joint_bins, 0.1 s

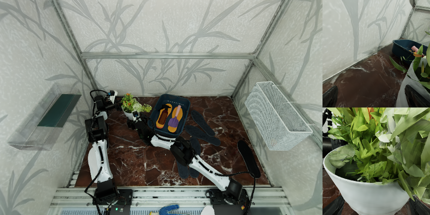R joints 54 172 138 28 29 2, 499 245 58, 90 43 -8, 43 -90 1, 93. L joints 18 159 119 25 72 2, 632 336 80, 56 -83 -9, -80 -56 21, 93. Camera -115 52 889, 64 0 -77, 0 -100 0

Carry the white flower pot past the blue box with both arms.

128 128 128 128 128 128 255 128 127 128 127 127 129 254
